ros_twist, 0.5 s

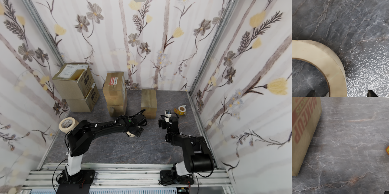R 380 -271 78, 87 9 -48, 14 -99 7, 95. L 284 -47 50, 29 -17 -94, -50 -87 0, 54. Camera -111 -86 883, 67 -2 -75, 0 -100 3

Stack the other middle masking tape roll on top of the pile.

right_twist: {linear: {x: 0.000, y: 0.000, z: 0.000}, angular: {x: 0.00, y: 0.00, z: 0.00}}
right_gripper: {position: 0.095}
left_twist: {linear: {x: 0.004, y: -0.008, z: -0.025}, angular: {x: 0.00, y: 0.00, z: 0.00}}
left_gripper: {position: 0.055}
